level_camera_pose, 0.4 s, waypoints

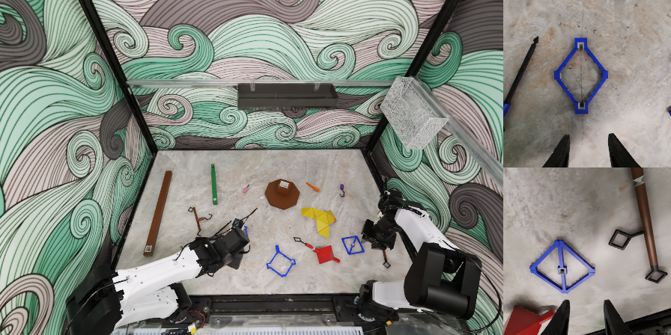R 431 812 335, -4 100 0, 83 3 -55, 33. L -60 813 308, 19 87 45, 93 -1 -37, 39. Camera 876, 0 76 65, 100 -1 0
R608703334496600500583503445033 L485703327519587545593499463039

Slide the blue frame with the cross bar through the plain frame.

R609703333498600498582500443033 L483703327515587546594502465040
